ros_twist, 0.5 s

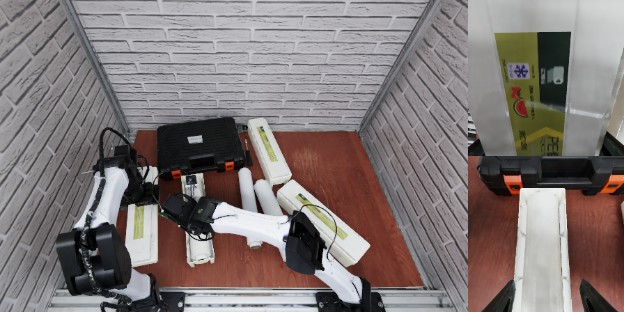R 280 183 122, 66 13 -74, 20 -98 1, 68. L 275 361 138, 10 1 -100, 19 -98 0, 87. Camera -111 63 885, 62 -1 -78, 0 -100 1

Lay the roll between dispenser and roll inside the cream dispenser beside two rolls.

right_twist: {linear: {x: -0.004, y: -0.117, z: 0.023}, angular: {x: -0.02, y: 0.05, z: 0.26}}
right_gripper: {position: 0.067}
left_twist: {linear: {x: 0.020, y: -0.123, z: -0.011}, angular: {x: 0.00, y: 0.01, z: -0.01}}
left_gripper: {position: 0.076}
